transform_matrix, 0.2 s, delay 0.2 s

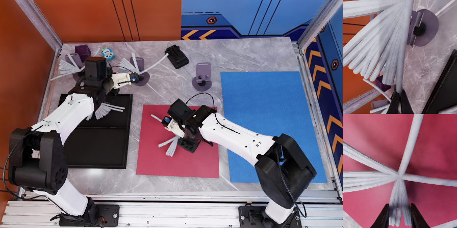R 256 -41 49, 4 8 -100, 86 -50 0, 30. L 496 255 124, 73 -1 -68, -68 -14 -72, 4. Camera 18 4 863, 40 3 -92, 1 -100 -2
right matrix: 0.501 0.864 0.042 0.256 0.861 -0.503 0.076 -0.041 0.087 -0.001 -0.996 0.049; gripper: 0.030
left matrix: 0.085 -0.677 0.731 0.496 -0.990 -0.138 -0.013 0.255 0.109 -0.723 -0.682 0.124; gripper: 0.004

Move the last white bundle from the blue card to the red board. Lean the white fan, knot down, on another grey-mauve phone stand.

right matrix: 0.501 0.864 0.044 0.256 0.861 -0.503 0.074 -0.041 0.086 0.001 -0.996 0.049; gripper: 0.000
left matrix: -0.028 -0.595 0.803 0.527 -0.995 -0.064 -0.082 0.261 0.100 -0.801 -0.590 0.149; gripper: 0.000
